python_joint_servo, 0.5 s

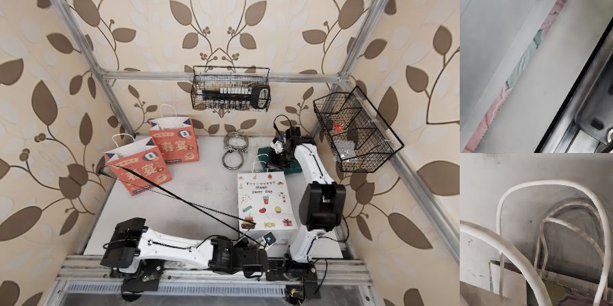R joints -1 105 94 -65 -28 2, 393 -233 171, 21 47 -86, 6 -88 -46, 3. L joints -93 106 80 -35 -20 -28, 41 -158 120, 31 -49 -81, -86 -52 -2, 0. Camera -118 -60 891, 63 0 -77, 1 -100 0
right.servo_j([-0.020, 1.829, 1.635, -1.141, -0.482, 0.036])
right.gripper.move(0.003)
left.servo_j([-1.621, 1.856, 1.403, -0.610, -0.348, -0.489])
left.gripper.move(0.000)

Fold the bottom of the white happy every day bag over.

right.servo_j([-0.047, 1.845, 1.640, -1.172, -0.504, -0.001])
right.gripper.move(0.000)
left.servo_j([-1.629, 1.896, 1.470, -0.626, -0.357, -0.504])
